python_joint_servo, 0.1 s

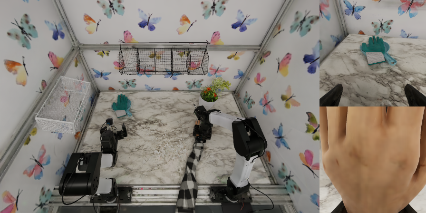R joints 18 111 71 -50 1 32, 320 -203 18, 0 -1 -100, -26 -97 1, 62. L joints 1 81 12 54 -6 -3, 345 327 113, 96 11 -27, 12 -99 3, 92. Camera -122 70 881, 63 -1 -78, -1 -100 1
right.servo_j([0.316, 1.940, 1.236, -0.876, 0.023, 0.565])
right.gripper.move(0.062)
left.servo_j([0.024, 1.412, 0.201, 0.936, -0.097, -0.061])
left.gripper.move(0.092)

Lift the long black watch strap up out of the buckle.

right.servo_j([0.317, 1.898, 1.297, -0.977, 0.019, 0.565])
right.gripper.move(0.021)
left.servo_j([0.024, 1.384, 0.182, 0.933, -0.010, -0.037])
left.gripper.move(0.050)
